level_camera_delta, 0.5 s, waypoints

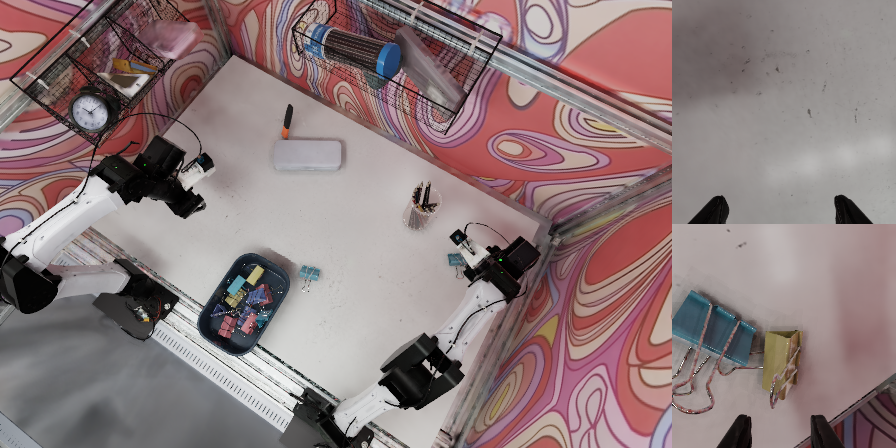R 377 963 205, 23 89 39, 70 -43 57, 31. L -360 901 356, 21 96 18, 68 -1 -73, 56. Camera 1037, 0 95 30, 100 0 0

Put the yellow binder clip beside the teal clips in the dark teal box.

R500529516502487502498 L500500500500500500501
